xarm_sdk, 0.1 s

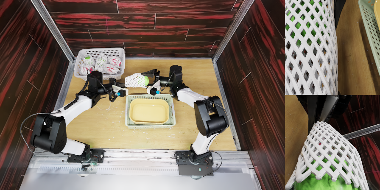R 380 -19 227, 18 98 -10, 40 2 92, 68. L 362 82 196, 44 -82 -35, -61 1 -79, 3. Camera -102 -33 916, 49 2 -87, 2 -100 -2
right.set_servo_cartesian([380.2, -19.1, 226.5, 96.3, -22.6, 167.2])
right.set_gripper_position(655)
left.set_servo_cartesian([361.6, 82.1, 196.3, -114.2, -30.2, -139.0])
left.set_gripper_position(29)

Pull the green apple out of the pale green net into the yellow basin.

right.set_servo_cartesian([379.1, -19.2, 225.3, 96.6, -22.9, 167.0])
right.set_gripper_position(598)
left.set_servo_cartesian([361.5, 82.1, 196.1, -114.2, -30.1, -139.0])
left.set_gripper_position(0)
